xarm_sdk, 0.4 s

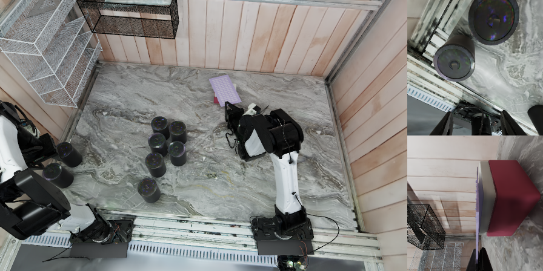R 488 -143 62, 95 32 -6, -5 -3 -100, 1. L 183 441 175, -1 -1 -100, 54 -84 1, 49. Camera -120 -24 871, 49 -2 -87, -2 -100 1
right.set_servo_cartesian([488.2, -142.7, 62.4, -93.2, -0.6, -71.5])
right.set_gripper_position(6)
left.set_servo_cartesian([182.7, 441.1, 175.4, 179.7, 0.8, 32.8])
left.set_gripper_position(446)

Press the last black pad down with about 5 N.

right.set_servo_cartesian([490.7, -145.5, 60.0, -93.6, -0.1, -72.9])
right.set_gripper_position(0)
left.set_gripper_position(457)
